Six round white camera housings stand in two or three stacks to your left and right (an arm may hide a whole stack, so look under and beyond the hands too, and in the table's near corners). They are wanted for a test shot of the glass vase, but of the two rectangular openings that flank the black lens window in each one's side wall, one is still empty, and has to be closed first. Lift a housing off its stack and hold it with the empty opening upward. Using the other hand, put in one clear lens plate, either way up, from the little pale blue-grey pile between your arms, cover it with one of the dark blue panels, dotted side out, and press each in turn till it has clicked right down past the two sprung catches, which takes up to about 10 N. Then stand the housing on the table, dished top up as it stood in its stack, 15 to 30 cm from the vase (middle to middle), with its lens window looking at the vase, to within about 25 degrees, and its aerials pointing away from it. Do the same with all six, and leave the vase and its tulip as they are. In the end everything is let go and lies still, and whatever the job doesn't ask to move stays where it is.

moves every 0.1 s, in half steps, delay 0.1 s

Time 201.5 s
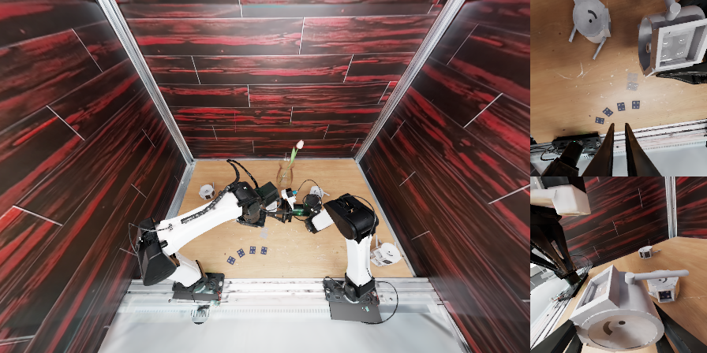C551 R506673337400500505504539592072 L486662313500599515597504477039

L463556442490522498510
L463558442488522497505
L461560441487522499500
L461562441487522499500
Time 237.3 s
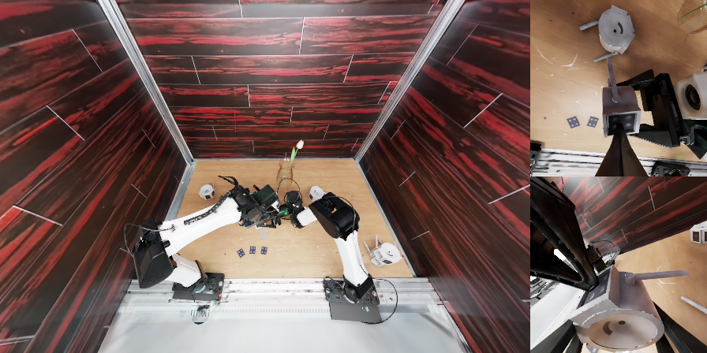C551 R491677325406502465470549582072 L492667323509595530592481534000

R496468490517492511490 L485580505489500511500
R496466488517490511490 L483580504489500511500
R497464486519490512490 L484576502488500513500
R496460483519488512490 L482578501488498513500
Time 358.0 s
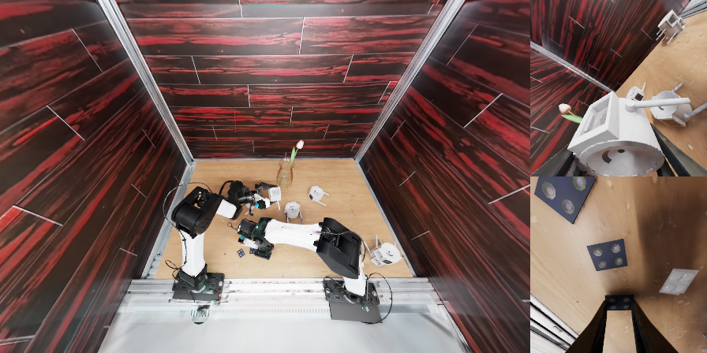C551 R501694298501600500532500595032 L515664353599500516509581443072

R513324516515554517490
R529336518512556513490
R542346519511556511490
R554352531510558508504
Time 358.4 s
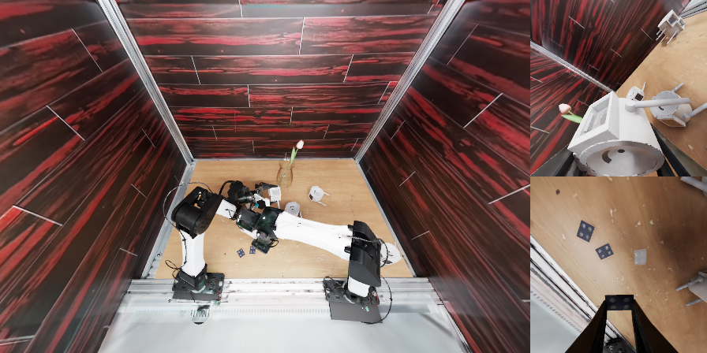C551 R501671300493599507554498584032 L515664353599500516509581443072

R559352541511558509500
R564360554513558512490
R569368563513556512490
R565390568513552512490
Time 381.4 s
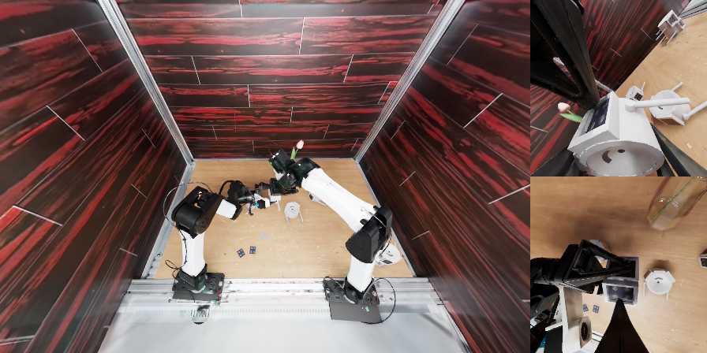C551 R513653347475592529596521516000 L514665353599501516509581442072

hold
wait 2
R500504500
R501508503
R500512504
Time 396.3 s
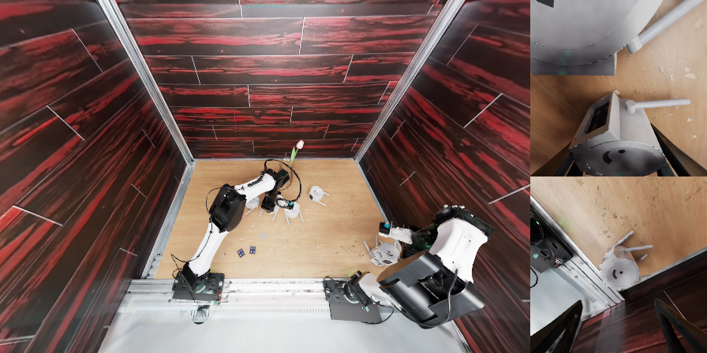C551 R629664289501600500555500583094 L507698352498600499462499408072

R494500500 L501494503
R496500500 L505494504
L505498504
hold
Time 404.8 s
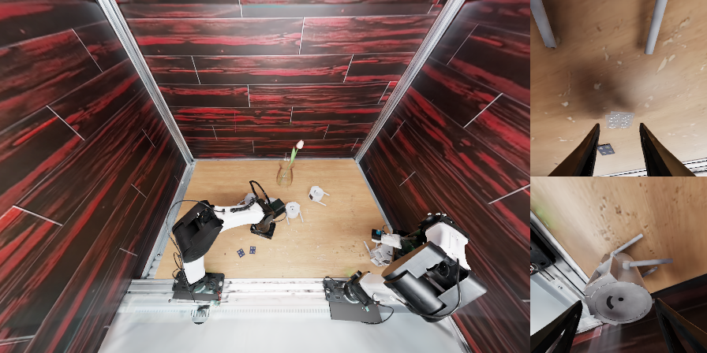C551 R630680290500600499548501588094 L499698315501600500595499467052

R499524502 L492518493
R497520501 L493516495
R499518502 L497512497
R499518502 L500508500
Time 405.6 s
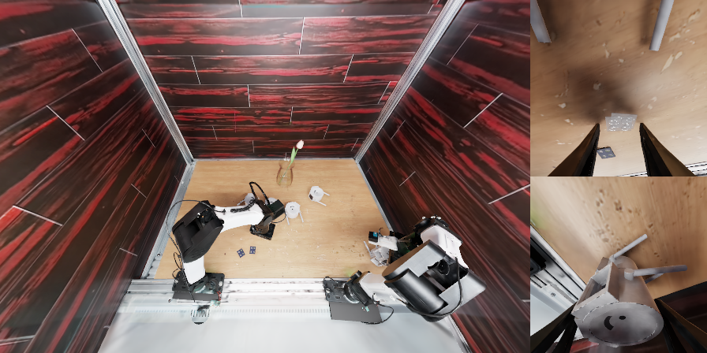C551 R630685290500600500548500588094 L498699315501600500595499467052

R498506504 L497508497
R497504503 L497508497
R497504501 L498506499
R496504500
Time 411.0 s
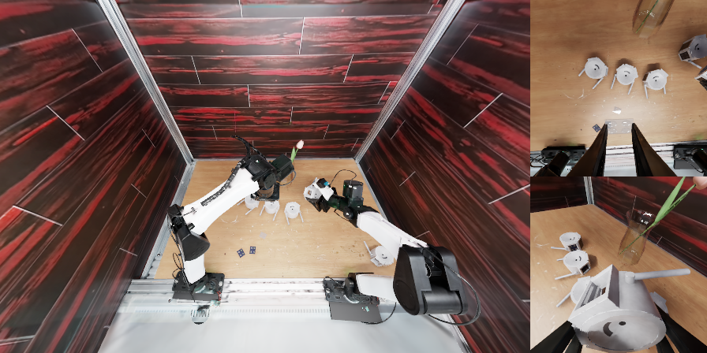C551 R553665353436546561566493574072 L501644336502595531600500494032

R418448521519480538490 L500504515
R415446517519478538490 L500502515
R423446514519480534490 L500502515
R421446509516478535490 L499502513
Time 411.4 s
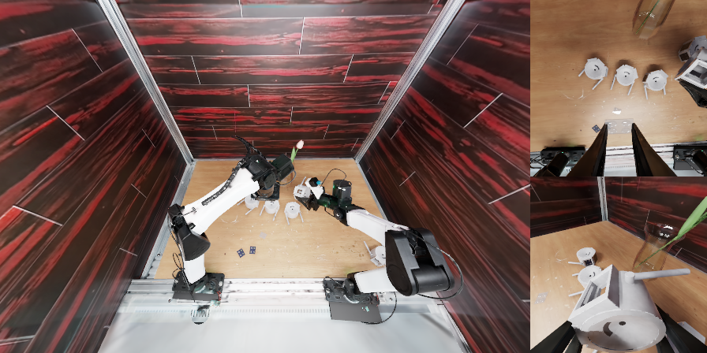C551 R541666354424537553558503581072 L501644337501595531600500494032

R418444505515476537490 L501502509
R429444505516478535490 L500502504
R423442503514476534490
R419436502515474537490
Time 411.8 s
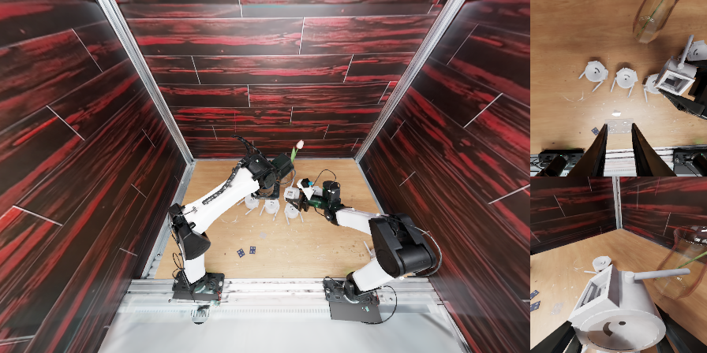C551 R529668353414529543548514586072 L501644338501594533600500495032

R427432505517476533490
R423432499515472532490
R422430496514470534490
R432432498514474529490
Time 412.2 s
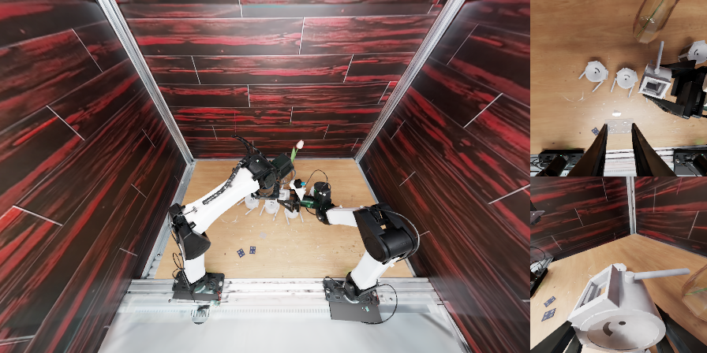C551 R517668351407519530534523591072 L501644338501595533600500495032

R435438491513474527490
R445440491512478524490
R449440492512480524490
R455444494512482522490
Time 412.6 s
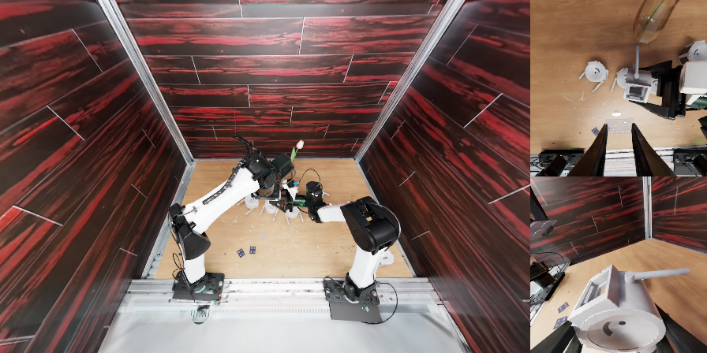C551 R508668349402512518521529594072 L501644338501595533600500495032

R468446498514486519490
R476446501515490517490
R478448500515492515490
R478452500514492514490
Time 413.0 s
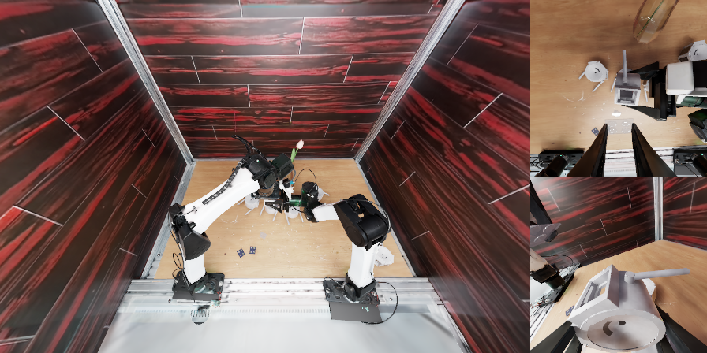C551 R504667347401508511513531594072 L501644338501595533600500495032

R477454499514490514490
R478456500514492514490
R478456500514492514490
R482456501514494512490
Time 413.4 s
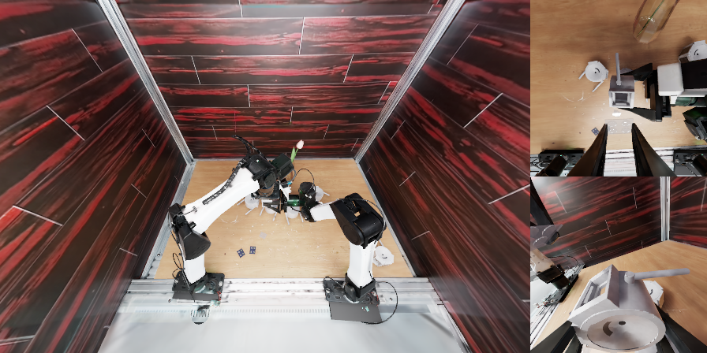C551 R501667346400506507508533594072 L501645338501595533600500495032

R488454504515496511490
R493454508515500511490
R496456509515500511490
R496456509515502511490
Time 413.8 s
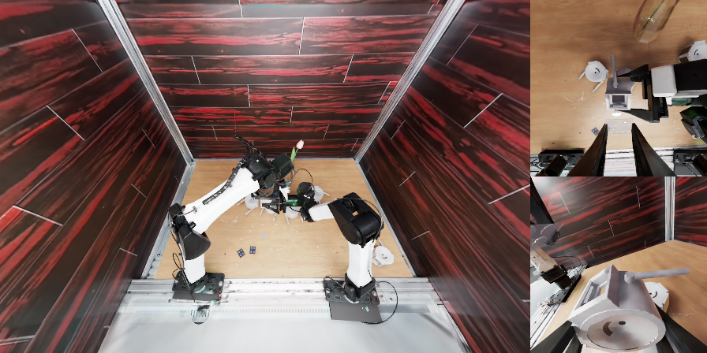C551 R500667345400505505506534594072 L501645338501595533600500495032

R496456509517500511490
R497462507516502509490
R498470506512502507490
R499482502507502503490
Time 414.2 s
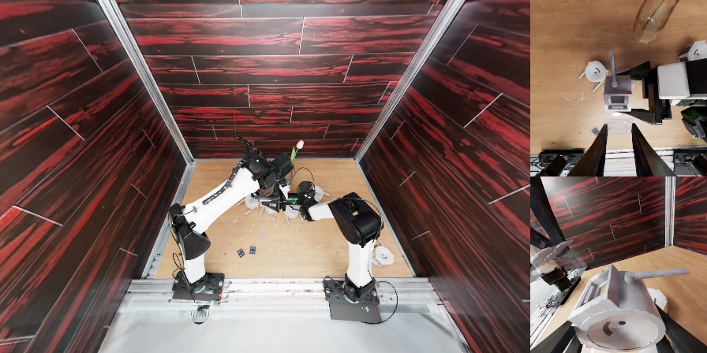C551 R499663346400502505505529596072 L501645338501595533600500495032

R499488502
R501492503
R499492502
R499492502
R500492500
R500492500
R502494501
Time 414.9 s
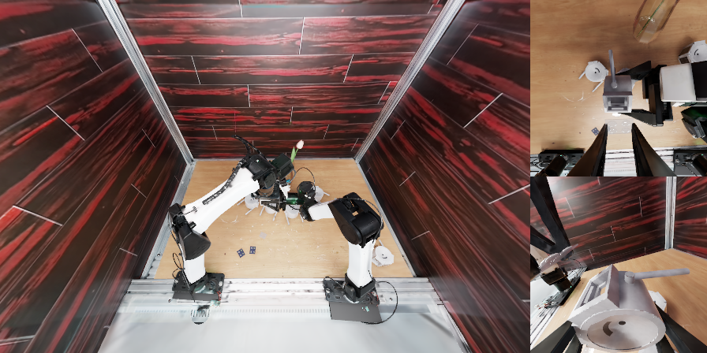C551 R499662346400501505505528596072 L501645338501595533600500495032

R502496501
hold
hold
hold
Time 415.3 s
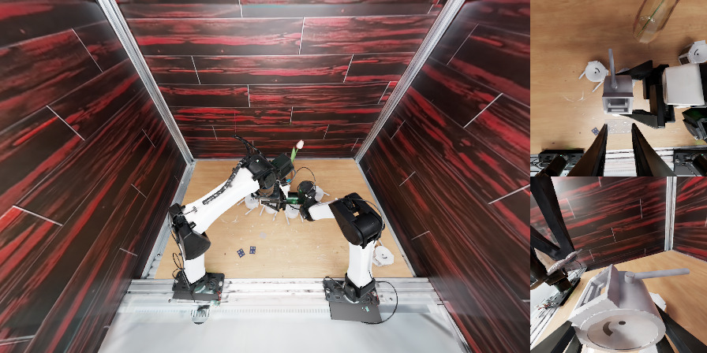C551 R499661346400501505505527596072 L501645338501595533600500495032

hold
hold
hold
L500508506503502499490
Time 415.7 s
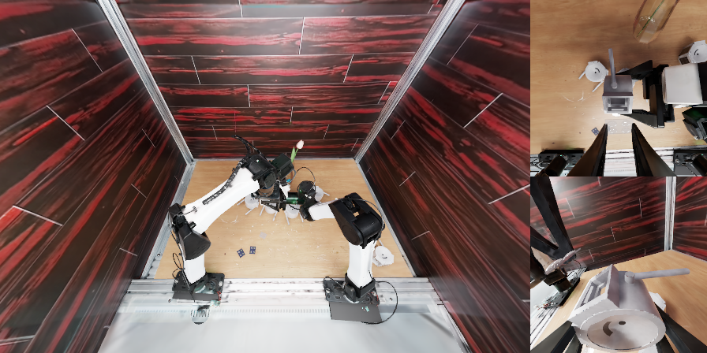C551 R499661346400501505505527596072 L501645338501595533600500495032

L499516513505502498490
L499518517506502496490
L502498516509502493490
L506486517512504492490
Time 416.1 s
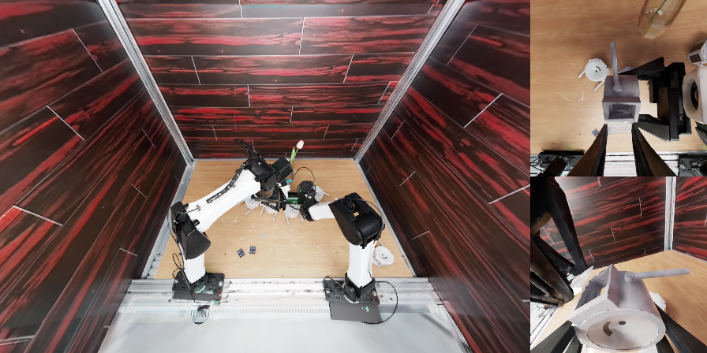C551 R499661346400501505505527596072 L500651339499595531600503496032

L505482515512504492490
L501486513511504494490
L499484513511504494490
L498486514509504493490
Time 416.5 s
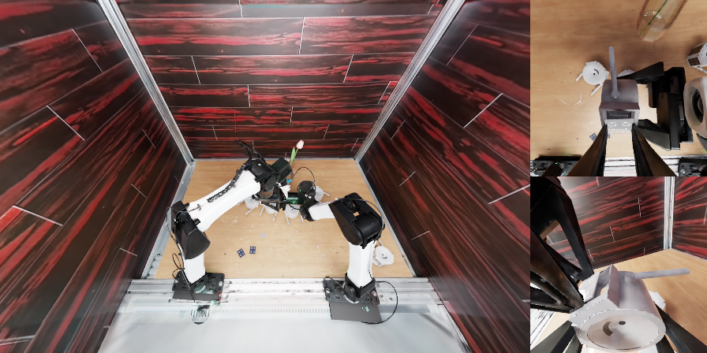C551 R499662347400502506506528596072 L501652341500595533600501496032

R499496497 L500488515509504495490
R500496496 L499488513509502495490
R500496496 L499486513508502497490
R499494493 L500486511506502496490
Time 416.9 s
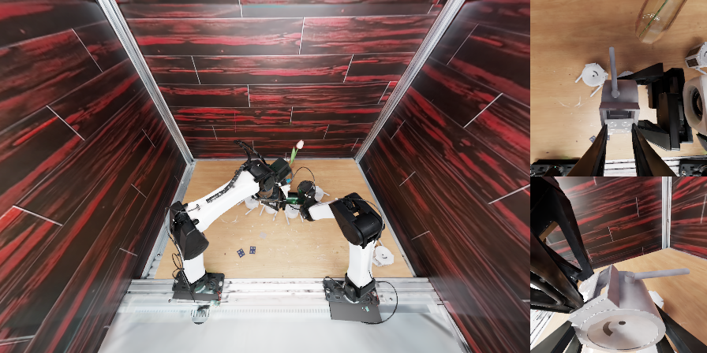C551 R499662347400502507507529595072 L501652341501594533600500495032

R500494496 L500486511506502496490
R498496495 L500486511506502496490
R500494496 L500486511506502496490
R498494495 L498486510508500497490
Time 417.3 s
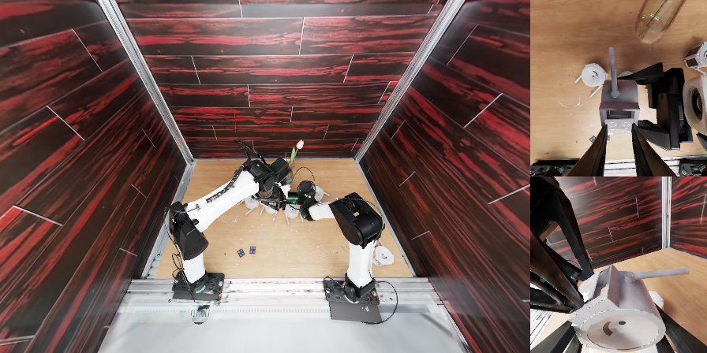C551 R499662347400502507507529596072 L501652341502594533600500494032

R500496496 L498488510507500499490
R498498495 L499490508505498498490
L500494506
L498496504
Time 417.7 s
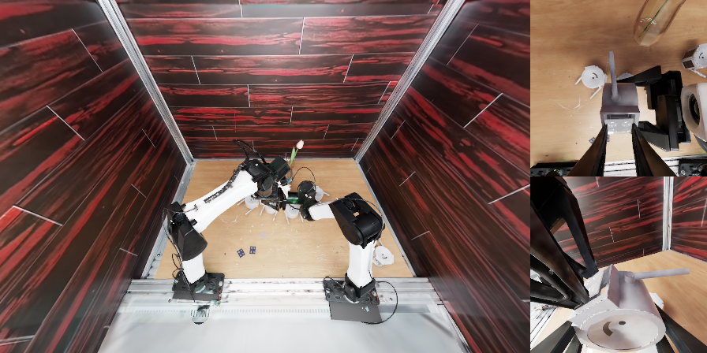C551 R499661347400501506506527596072 L501651342503594535600499494032

L498496504
L498496504
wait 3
L502496501
L501496503
L501496503
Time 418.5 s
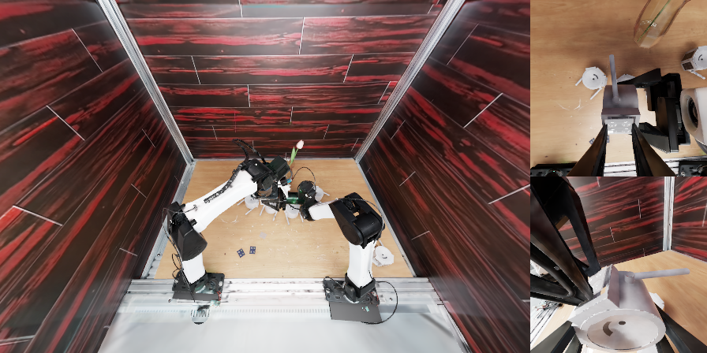C551 R499661346400501506506527596072 L501651343503593536600499495032

L502496501
L505498498
L506500496
R502502505 L505502493
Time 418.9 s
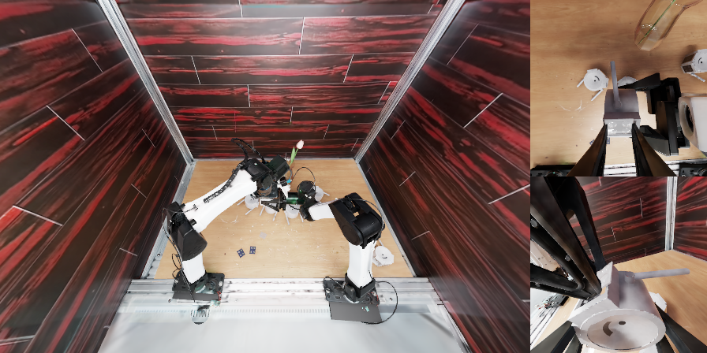C551 R499661345400501503503527596072 L500650344503593538600499496032

R504502510 L506506492
R504502510 L506506492
R504502510 L505506493
R503502510 L503506493
R503502508 L504508491
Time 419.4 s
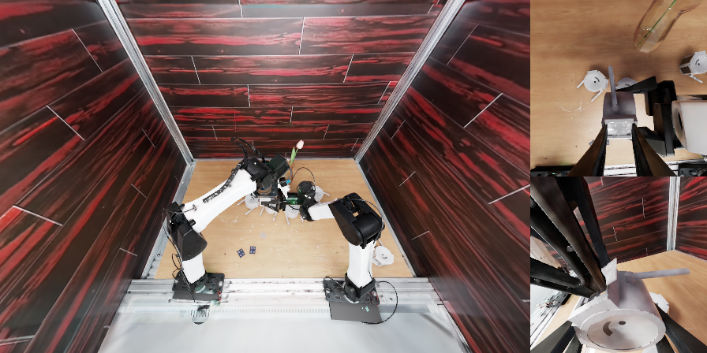C551 R499661345400501503503527596072 L501649344503593538600499496032

R501502507 L503508493
R502502505 L502506494
R500502504 L502504496
R501502503
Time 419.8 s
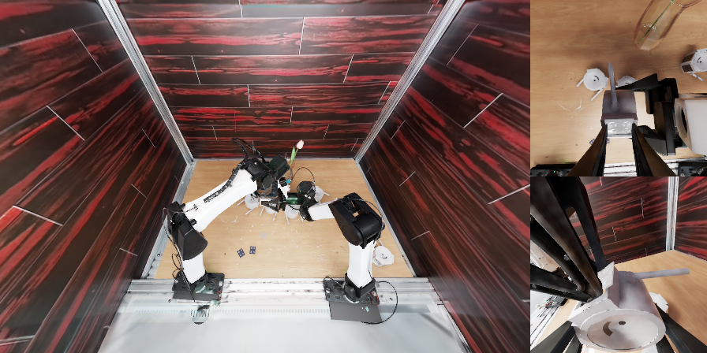C551 R499661345400501504504527596072 L501650343503593536600499495032

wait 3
L499502497
L499504493
L499504493
L499502493
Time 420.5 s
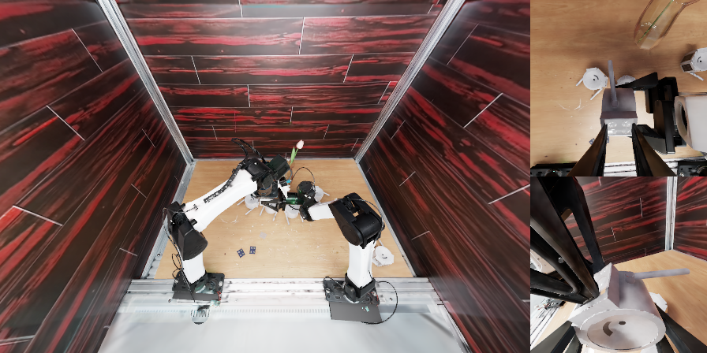C551 R499661346400501505505527596072 L501650343503593536600499495032

L497500497
hold
hold
hold
L497498497
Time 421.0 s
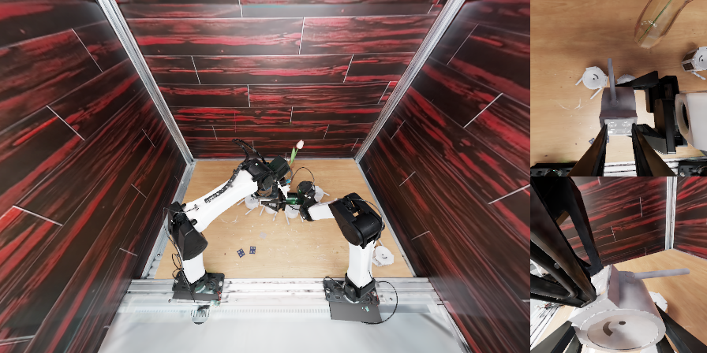C551 R499662346400501505505528596072 L501651343503593536600499495032

L497496497
R500496500 L497496497
R500496500 L497496497
R500496500 L499496497
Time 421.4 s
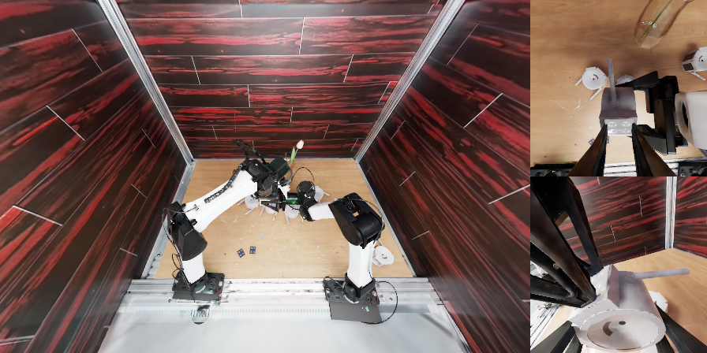C551 R499662346400502505505528596072 L501651343503593536600499495032

L499496497
L500496500
hold
hold
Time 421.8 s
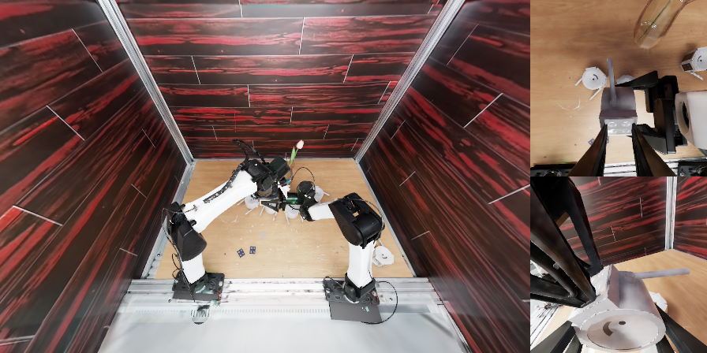C551 R499661346400501505505528596072 L501651343503593536600498495032

hold
L498498499502500501514
L500498500502500501507
hold
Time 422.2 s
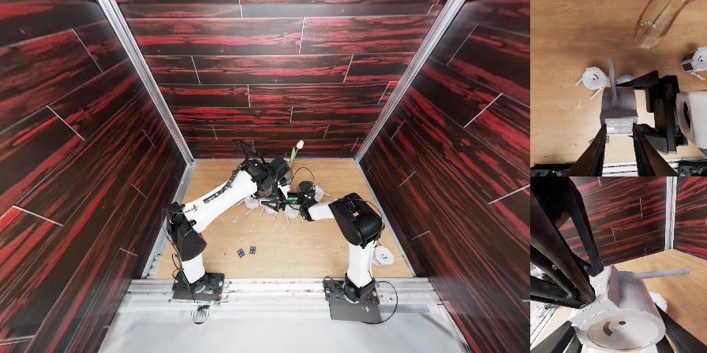C551 R499661346400501505505527596072 L500651342502593536600499495041

hold
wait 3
L496498498
L495496496
L495496496500500500461
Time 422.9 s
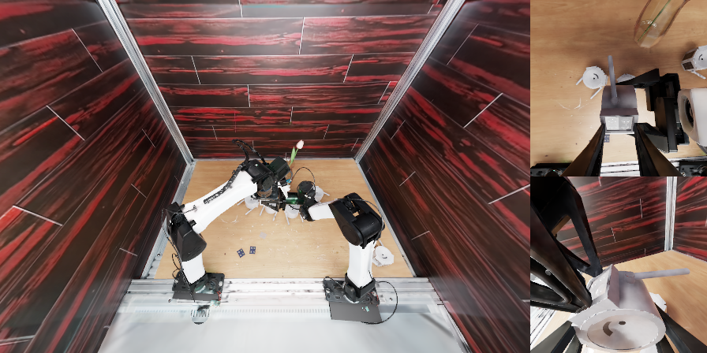C551 R499661346400501505505527596072 L501651342503593536600499495039

L497496497500500500461
L497496497500500500485
L498496499
L498496499
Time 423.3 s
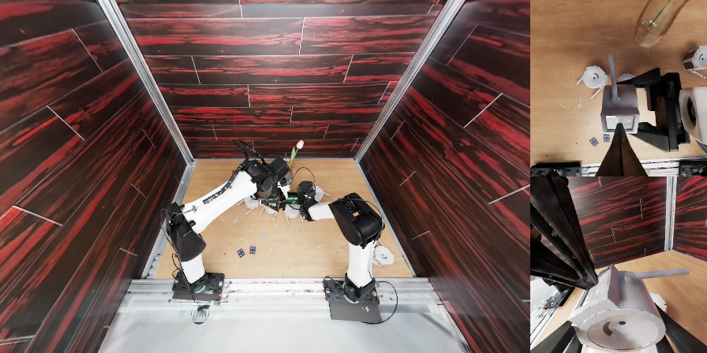C551 R499661346400501505505527596072 L500651342503593536600499495000

L498496499
L498496499
L498496499
L500496500
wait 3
L502502501
L504504502
L503508503
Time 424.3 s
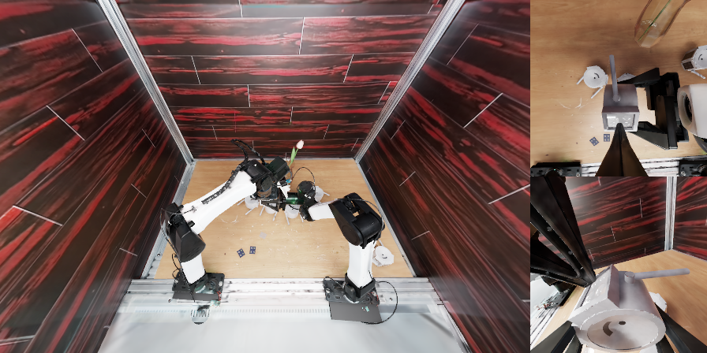C551 R499661346400501505505527596072 L500650341503593536600499495000

L501510503
L502514505
L502516505
L503518508
L504522510
L506526511
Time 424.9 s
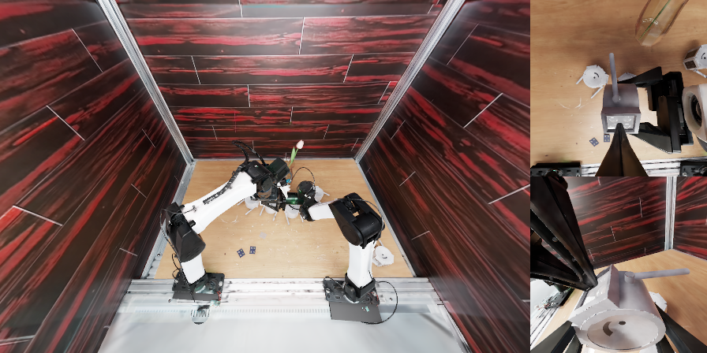C551 R499662346400501505505528596072 L500652342502593536600499495000

L505530515
R500494500 L508540518500508485500
R500492500 L509550521498514469500
R501488498507498505490 L508556523496512472500
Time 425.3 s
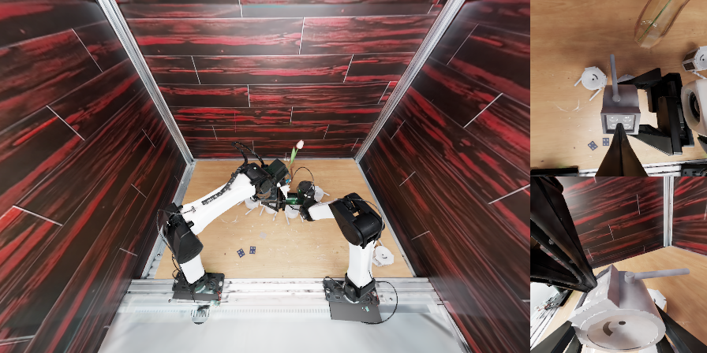C551 R499663346400503506507531595072 L500654343509592538600493494000

R500486496508496506490 L512556524496510483500
R500482494508496506490 L511566526495508496500
R499482493511496505490 L506576526493504501500
R494478489511494505490 L500582522491504505500
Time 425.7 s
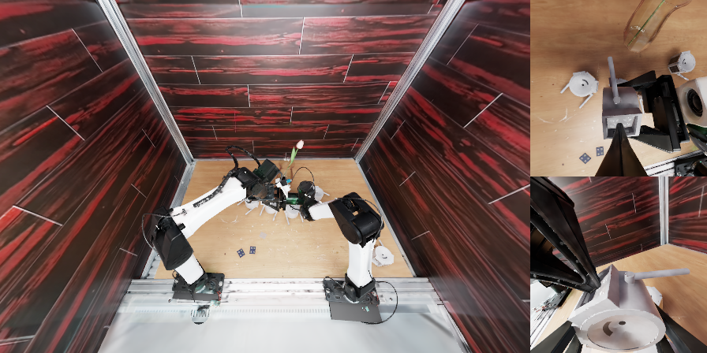C551 R501665348400504509510533594072 L501656345520590539598483490000

R492474484513492505490 L496584520491502507500
R490472481513490505490 L495588517488502508500
R491470479513488505490 L494586515487500510500
R490466477515488506490 L492588514487500512500
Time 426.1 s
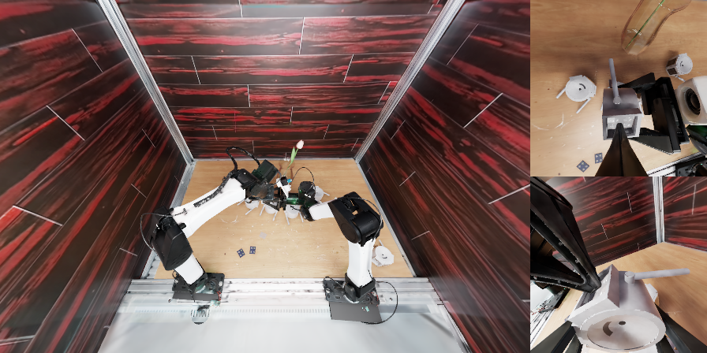C551 R501666350401505512513534593072 L502657347522589541598481488000

R488464476515486506490 L489592515487500512500
R487464473517486507490 L489596515484500513500
R485462472516484509490 L487600516484500513500
R486460471518484509490 L488598514483500515500
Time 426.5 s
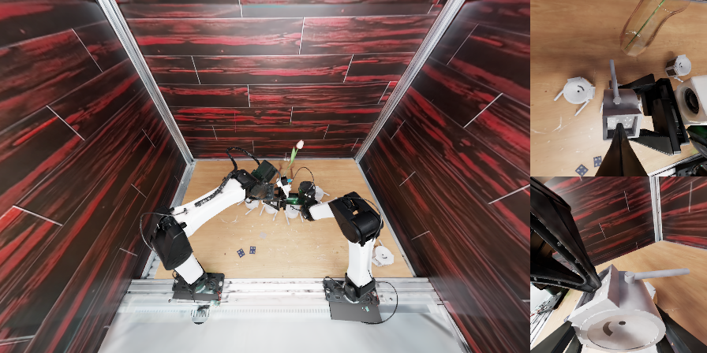C551 R502667350401506513514536592072 L502658348523588541597480488000

R484458470519482508490 L487598512483498515500
R485456468520482508490 L487594510485498515500
R485454468522482509490 L486592507472500516500
R485452468522482509490 L486592507456504519500
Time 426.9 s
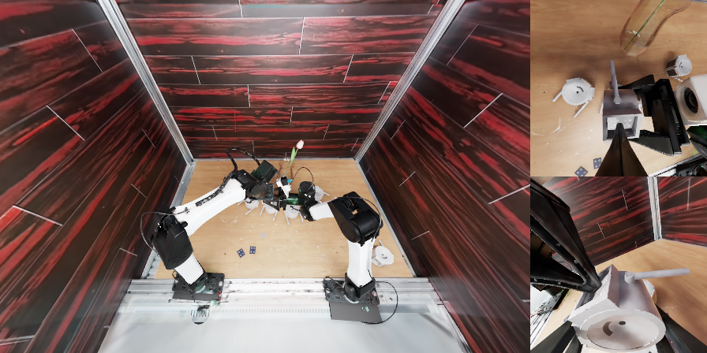C551 R502668351401506514515537592072 L502659348523588541597480488000

R483452467522482509490 L485592505442506520500
R482452465524480510490 L484592498436508519500
R478450459524476510490 L480590492449506518500
R479448457526476511490 L480590492462504519500
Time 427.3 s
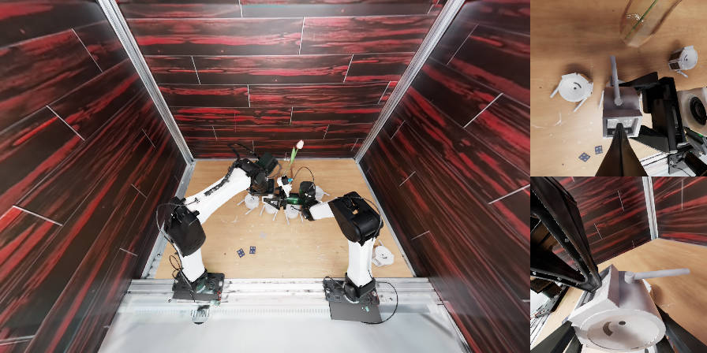C551 R503668352402507516518538591072 L503659350523595522597479489000

R479448457526476511490 L480590492474502517500
R480448459526476511490 L483590495475502518500
R483448463526478511490 L486590498478502517500
R485448468526480511490 L488588504481502516500
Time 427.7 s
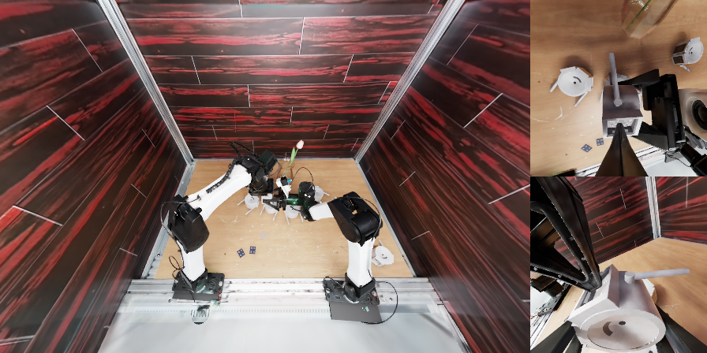C551 R501669350401507513515539591072 L502659348522596518597480489000

R489450474524484510490 L488588508483502515500
R490450477524484510490 L491588511485500515500
R490450477524486510490 L491588511485500515500
R490450477524486510490 L491588511485500515500
R490450477524486510490 L491570505493500512500
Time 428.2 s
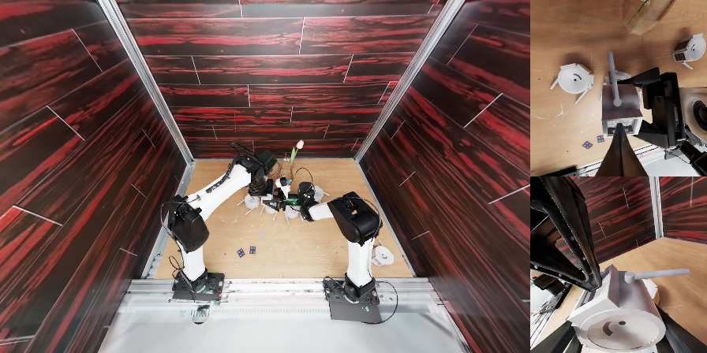C551 R501669350401507512514538591072 L501659347522596517597480489000

R490450477524486510490 L492550499500500511500
R491450479524486510490 L492532493508498507500
R494452483520488508490 L497516492513496505500
R499462493515494506490 L499508497516496504500
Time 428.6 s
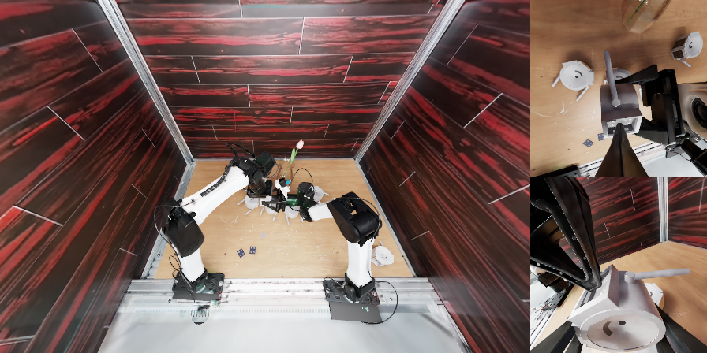C551 R499665346400503506507531595072 L500656343523595520597479487000

R501476503506500502490 L502500501518494503500
R503492510 L500498504520492504500
R501508513493506497490 L500494504521492502500
R501522518486508497490 L500498506514492503500
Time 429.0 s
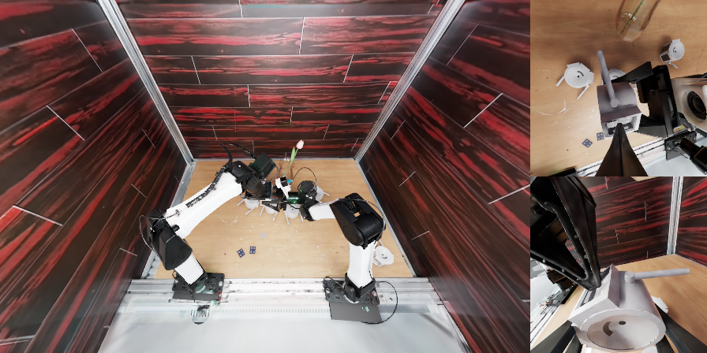C551 R499657344400498501500521598072 L500649340526591531596478485000

R503534519483510493490 L499500508507494505500
R507544520478512491490 L502506512500496504500
R507546520478512491490 L501508513500496504500
R507546520478512491490 L503510514
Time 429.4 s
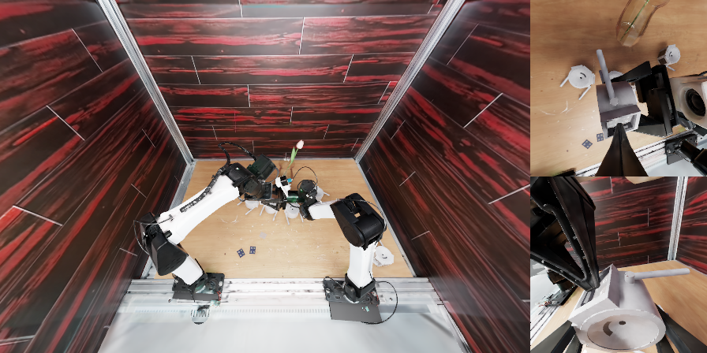C551 R498656344400497500499518598072 L500647339525591534597479486000

R508546518478510491490 L504514517
R507546516478510491490 L507518516
R505544513480508492490 L508522516
R505540509481506492490 L508526516
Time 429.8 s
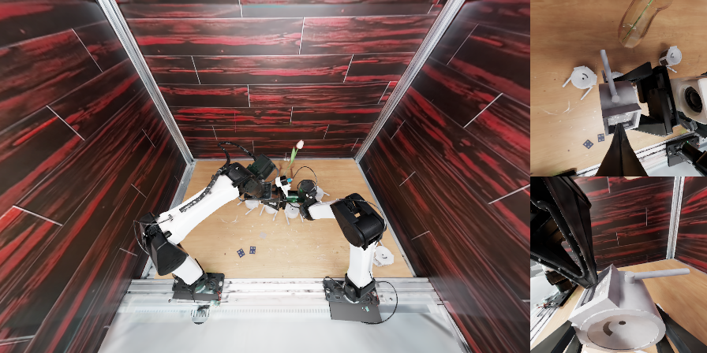C551 R498657345400498503502521598072 L499647339524591535597480487000

R505536504485502494490 L508528518
R504530502489502495490 L508530518
R502522501493500497490 L508532518
R502512501 L507530516
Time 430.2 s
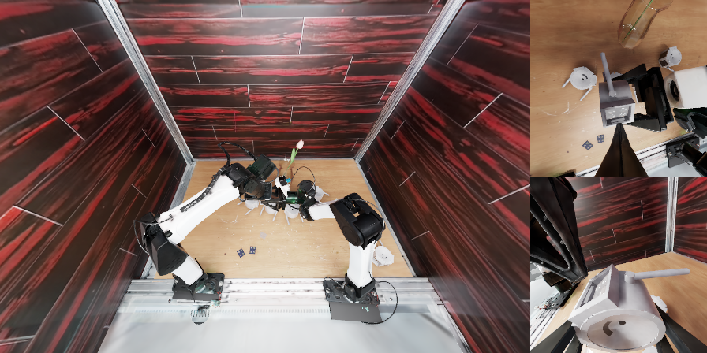C551 R499661346400501504504528596072 L500647340524590536597480487000

L507528516
L505526515
R502496501 L505524515
R503496499 L505524515
R501496498 L505524515
